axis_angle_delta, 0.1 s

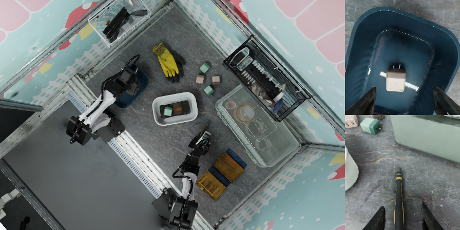R 357 -97 61, 74 29 -61, 37 -93 1, 47. L 221 375 98, 27 13 -95, 47 -88 1, 73. Camera 247 42 1517, 3 4 -100, 78 -62 0

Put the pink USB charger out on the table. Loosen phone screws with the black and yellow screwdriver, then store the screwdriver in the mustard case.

right position: 0.1 0.6 0.2; rotation: 0.79 0.24 0.56 0.6; gripper: 4.7
left position: -0.9 0.1 0.5; rotation: -0.31 0.95 -0.01 1.8; gripper: 6.8
